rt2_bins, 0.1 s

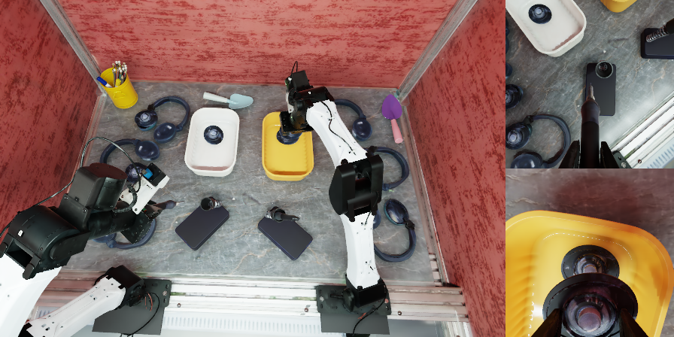R 507 -138 89, 29 7 -96, 20 -98 -1, 43. L 161 199 277, 42 -32 -85, -63 -78 -2, 16. Camera -26 -18 901, 43 0 -90, 3 -100 1

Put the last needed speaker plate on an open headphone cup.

0 117 115 131 128 127 129 184 128 123 123 129 129 123 255
